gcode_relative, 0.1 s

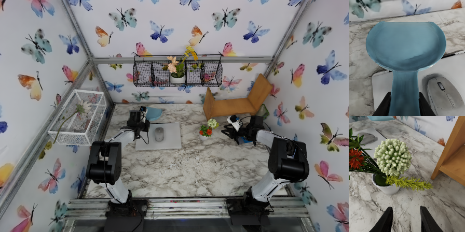R 406 -256 121, 52 72 -46, 81 -59 -1, 37. L 465 247 118, 73 -18 -66, -24 -97 0, 32. Camera -119 65 884, 64 -1 -77, -1 -100 0

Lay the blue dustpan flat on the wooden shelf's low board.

T1 G91 G1 X3.7 Y1.6 Z8.9 A-0.5 B0.5 C0.4 S35.8
T2 G91 G1 X-0.2 Y-3.4 Z2.2 A0.0 B0.1 C-2.1 S21.5
